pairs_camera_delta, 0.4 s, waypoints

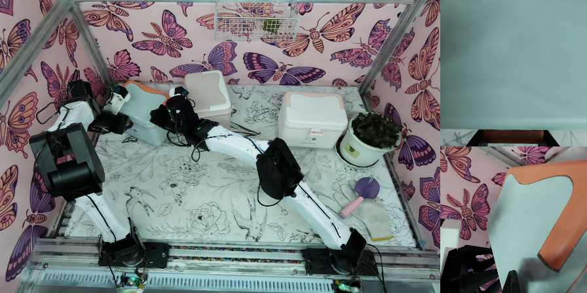R -229 -114 895, -75 -33 58, 50 30 81, 0. L -338 -86 928, 28 2 96, 88 39 -26, 42. Camera 842, -1 -56 -83

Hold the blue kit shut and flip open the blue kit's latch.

R: position x=+1 y=+16 z=+16 rotation rx=-2.1 ry=+2.2 rz=-2.0 | L: position x=-2 y=+19 z=-5 rotation rx=-13.5 ry=-5.1 rz=+2.1 grip=-42
